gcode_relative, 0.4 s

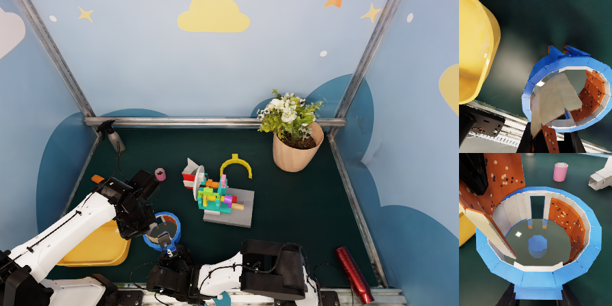R 151 132 58, 75 43 -50, 50 -87 0, 38. L 186 207 133, 2 0 -100, 49 -87 1, 3. Camera -117 -63 898, 63 0 -77, 0 -100 0

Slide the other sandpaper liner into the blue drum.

T1 G91 G1 X0.0 Y0.0 Z0.0 A0.0 B0.0 C0.0 S0.0
T2 G91 G1 X0.3 Y0.2 Z-7.8 A0.0 B0.0 C0.0 S0.0
